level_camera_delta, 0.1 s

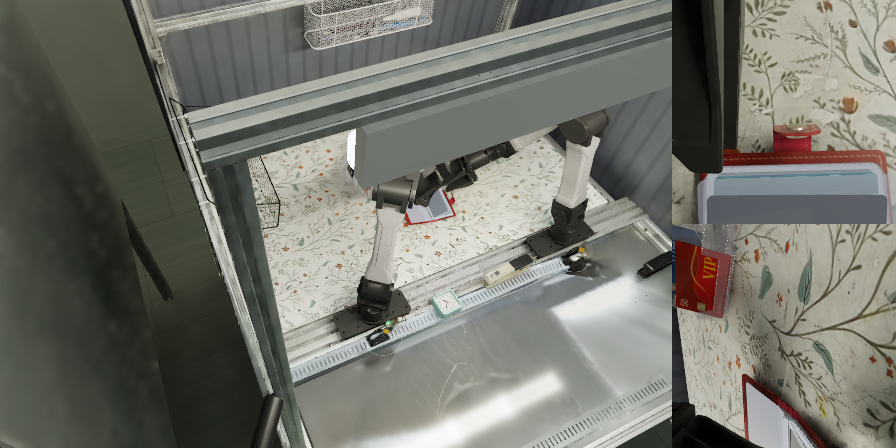R 346 1128 988, -86 49 -16, 48 87 9, 35. L 274 1158 939, 66 74 12, 22 -3 -98, 0. Camera 1173, 0 80 60, 100 0 0

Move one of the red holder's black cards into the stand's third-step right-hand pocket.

R498497501501499501499 L499504497499500501500
